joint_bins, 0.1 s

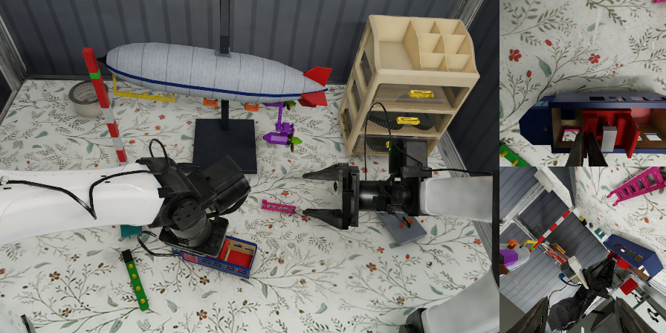R joints -3 88 34 -3 -74 76, 276 -154 121, 19 96 -22, -68 -3 -73, 61. L joints -56 95 62 -45 -10 -37, 210 47 63, 25 -8 -96, -31 -95 0, 3. Camera -122 2 696, 63 -6 -78, -4 -100 5

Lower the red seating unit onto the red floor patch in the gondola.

128 128 128 128 128 128 177 128 132 133 124 130 127 0
